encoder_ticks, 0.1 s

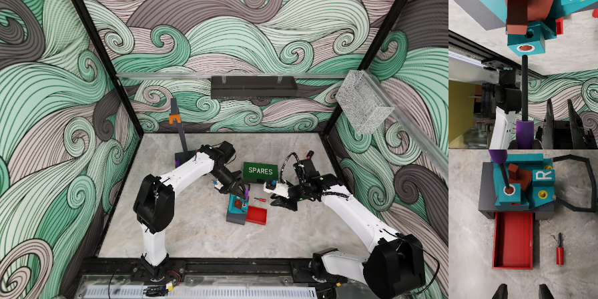R joints 16 73 53 -52 -34 -57, 225 -144 144, 11 61 -79, 98 -19 -1, 25. L joints -35 109 92 -66 51 -99, 232 -25 175, -39 -68 -62, 86 -50 0, 13. Camera -123 49 879, 64 1 -77, 0 -100 0
2227,2878,2651,1459,1660,1396,25,1648,3293,3093,1300,2630,923,13

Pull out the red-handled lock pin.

2232,2864,2651,1461,1646,1402,26,1649,3293,3100,1292,2627,932,0
